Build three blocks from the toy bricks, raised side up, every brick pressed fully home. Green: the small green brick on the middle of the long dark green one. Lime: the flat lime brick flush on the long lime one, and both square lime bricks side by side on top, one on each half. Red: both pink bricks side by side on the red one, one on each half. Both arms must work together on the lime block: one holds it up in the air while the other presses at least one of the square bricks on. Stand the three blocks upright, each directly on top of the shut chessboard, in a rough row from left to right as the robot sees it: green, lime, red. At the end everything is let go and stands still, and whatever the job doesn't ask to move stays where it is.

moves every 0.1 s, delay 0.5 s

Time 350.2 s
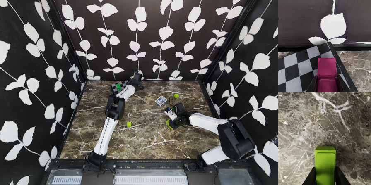C550 R561719356484595526585500553031 L502708448502559580600498499031

L499503500
L499504499
L499504499
L499504499
L499504499
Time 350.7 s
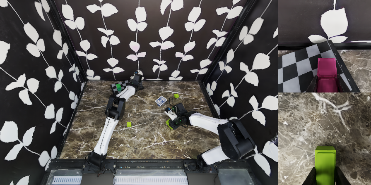C550 R561719356484595526585500553031 L502711448502560580600499499031

L499503499
L499503499
L499503499
L500503499
L500503499
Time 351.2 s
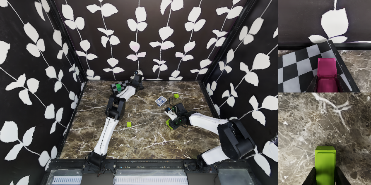C550 R561719356484595526585500553031 L502711448500559581600499500031

L500503499
L500503499
L500503499
L500503500
L500503500
L500503500
L500503500
L500503500
L500503499
L500503499
L500503499
R500492499 L500503499499500500522
R500482499 L499502499499500500522
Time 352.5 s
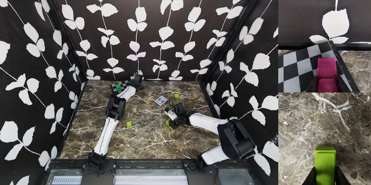C550 R561719356484595526585500553031 L502711448499559581600499502031

R497472500498502507490 L500502499499501500517
R493462505497505515490 L500492501
R486453513499507523490 L501474503504500498500
R478446522502508529490 L501464503504500498500
R470444526504508532490 L502453498501503492511
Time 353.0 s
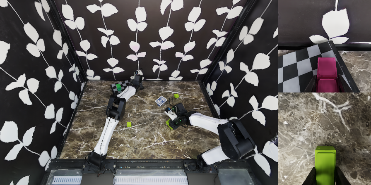C550 R562719355485596524585500553031 L501714448499560580600500502051

R467444527503508533490 L502440495499506485511
R465445527503507533490 L503431486498508478506
R465445529503508534490 L500425480498508474500
R465447529503508533490 L497432473497509473500
R466448529502508533490 L500443469495509473500
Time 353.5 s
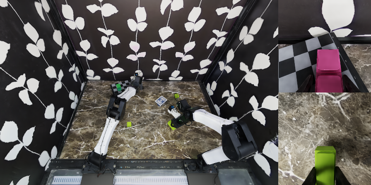C550 R562711353471595512588522543031 L501717446499564577600501501056

R466447530503508533490 L504455465494510473500
R466445533504508534490 L506460463494511473500
R467443534505508534490 L507460462494512473500
R467441535506508534490 L506454464496511472500
R468439535506509534490 L505448466498511472500
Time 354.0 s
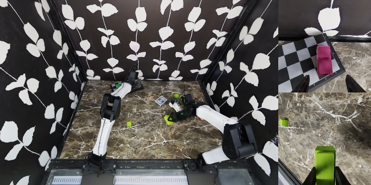C550 R553700357444582509581552527031 L500700437522568570597476493062

R469438534507509534490 L505447465498511471500
R469440531506508534490 L506448464498511471500
R470441527505507534490 L506450463498511472500
R468439526506507534490 L506451462497512472500
R467438524507506534490 L505451461497512472500
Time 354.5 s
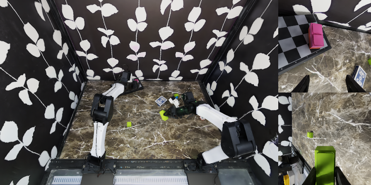C550 R545690363423562512563577510031 L500694421548569555585448491062

R466438523508507534490 L504451461498512472500
R466436522508507534490 L504451459498512472500
R461437518510506530490 L504452461498512473500
R456439516512507527490 L503452463499511474500
R464443513515506521490 L503457471501509479500
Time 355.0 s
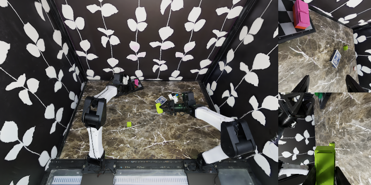C550 R536682370410537522536593492031 L499685407572556541564424492062

R479448511516505517490 L502457468500510478500
R494451511516505513490 L502456465500511477500
R500453511517504511490 L502456462499511475500
R500457508516503509490 L502456464500511477500
R500459506516502508490 L503457470502510480500
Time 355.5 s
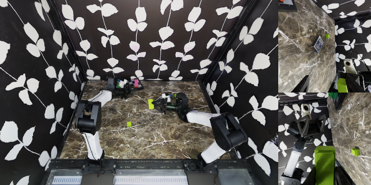C550 R521678373405516526512598482030 L498677393588537529540408498062

R500460506516502508490 L506459477504508484500
R499461505516501507490 L508463482505506487500
R499465503514500506490 L510466485506505490500
R499469502512500505490 L509469486507505492500
R500476500510500504490 L510471487507505493500
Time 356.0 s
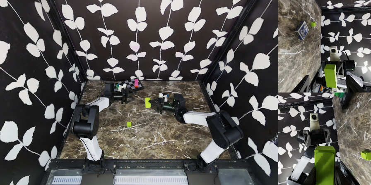C550 R519675375405512529506598482030 L498671382597517519516401506062

R501483499507500503490 L509474487506504494500
R500490500505500502490 L508477487505504494500
R500496500 L508480487505504495500
L505482490505503496500
R500502500 L503484492506503497500
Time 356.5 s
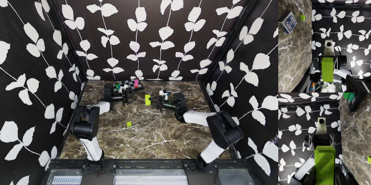C550 R519668376405504531502600491030 L500666378599506516505400508062

R500503500 L501486493505502498500
R500503500 L501489493505502498500
R500503500 L501490493504502499500
R500502500 L501490493505502499500
R500503500 L501491494504502499500
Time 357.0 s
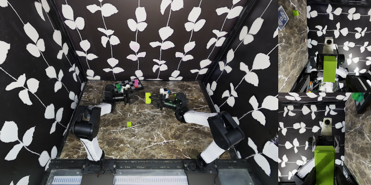C550 R519664376405501531499600496031 L503663377599502514501400507062

R500502500 L500491495504501499500
R500502500 L500492497503501500500
R500502500 L500494498
R500502500 L500496500
R500502500
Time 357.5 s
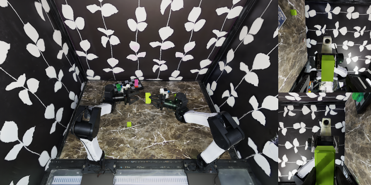C550 R519664376405501531500600496031 L503662376599501512500400506062

R500502500
R500502500
R500502500
R500502500 L500499502
R500502500
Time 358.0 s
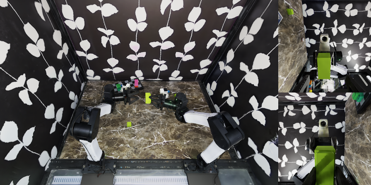C550 R519664376405501531500600496031 L503660374599500511500400503062

R500502500
R500502500
hold
L509502499
L518504498501500499500
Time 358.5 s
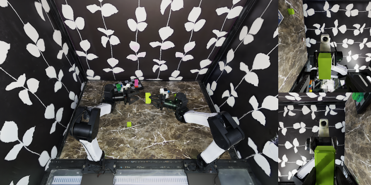C550 R519664376405501531500600496031 L503660375599500511500400503062

L517504499
L517505502
L514508506499497499500
L515509507498496500500
L512508507498497500500
L510506507498497500500
L508507509498496500500
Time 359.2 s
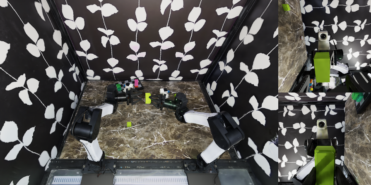C550 R519665376405501531500600496031 L508659372600499507499400500062

L509508508497496500500
L508509507497497500500
L507508507498497500500
L506507507498497500500
L505507507498497500500
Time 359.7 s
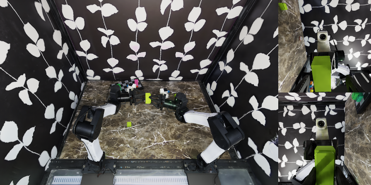C550 R519665376405501531500600496031 L513659372600499508499400500062

L504507507498498500500
L502507507498498500500
L501507507498498500500
L501507506497498500460
L501508506497497500460
